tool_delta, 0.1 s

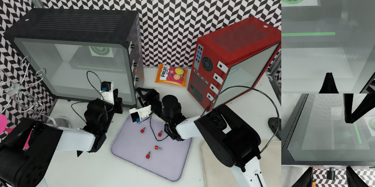R -49 614 489, -69 3 72, -1 -100 3, 56. L -147 574 476, 21 12 97, 98 0 -21, 0. Camera 725, -6 78 62, 100 8 0

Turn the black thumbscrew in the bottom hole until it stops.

R491504492498505495500 L501500503500500500500
